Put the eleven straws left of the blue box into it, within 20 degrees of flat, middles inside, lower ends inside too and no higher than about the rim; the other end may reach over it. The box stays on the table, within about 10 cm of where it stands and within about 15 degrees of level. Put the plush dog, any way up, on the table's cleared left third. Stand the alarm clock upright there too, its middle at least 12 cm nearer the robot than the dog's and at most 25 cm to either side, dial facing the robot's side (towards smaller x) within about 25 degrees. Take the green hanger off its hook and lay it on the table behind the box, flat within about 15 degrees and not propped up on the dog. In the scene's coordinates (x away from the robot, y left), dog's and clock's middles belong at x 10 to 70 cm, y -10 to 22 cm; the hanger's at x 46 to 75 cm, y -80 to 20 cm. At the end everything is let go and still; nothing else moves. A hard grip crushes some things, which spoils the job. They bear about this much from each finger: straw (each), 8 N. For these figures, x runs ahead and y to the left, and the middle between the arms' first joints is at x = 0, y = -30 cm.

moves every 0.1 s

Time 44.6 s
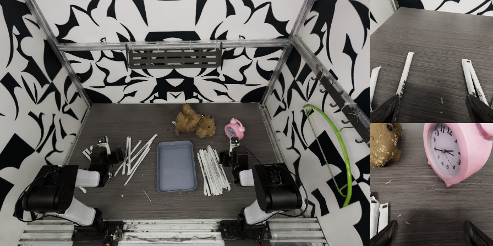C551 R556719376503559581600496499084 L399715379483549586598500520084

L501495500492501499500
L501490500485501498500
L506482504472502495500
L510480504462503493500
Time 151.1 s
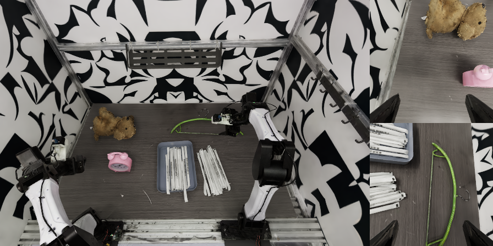C551 R540685394444576532498461592083 L379680344494572569600500509084

hold
hold
hold
hold
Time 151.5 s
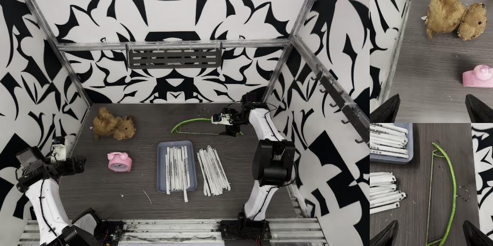C551 R540685394444576532498461592083 L379680344494572569600500509084

done
